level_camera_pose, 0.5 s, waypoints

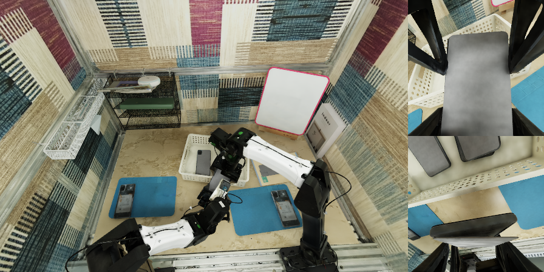R 61 708 381, -20 98 -4, 88 16 -44, 68. L 35 747 340, 20 43 88, 88 31 -36, 76. Camera 879, -2 76 65, 100 2 0
R515677345480598496588516456068 L509687335520543588588531464076

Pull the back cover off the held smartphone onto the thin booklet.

R528665355475597501588523458064 L503694325519548586586534462060
